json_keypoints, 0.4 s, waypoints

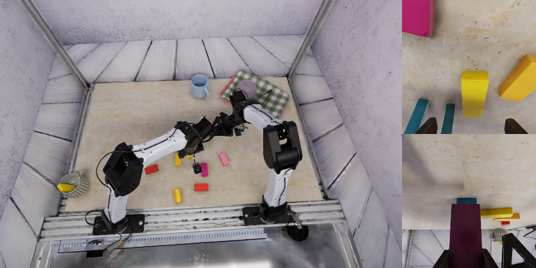R 368 -105 80, 0 71 -71, -100 0 0, 28. L 287 6 64, 24 5 -97, -27 96 -1, 60. Camera -116 -20 955, 48 -3 -88, -6 -100 0
{"right": {"points": [367.9, -189.6, 164.8, 391.6, -104.8, 79.9, 343.8, -104.7, 80.1]}, "left": {"points": [258.6, -0.2, 180.2, 276.7, 44.5, 63.3, 298.2, -32.2, 64.5]}}

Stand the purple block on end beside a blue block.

{"right": {"points": [367.4, -189.7, 164.7, 385.5, -105.0, 79.6, 347.9, -104.9, 79.9]}, "left": {"points": [258.2, 0.3, 176.5, 275.3, 46.1, 60.0, 296.7, -30.0, 60.1]}}
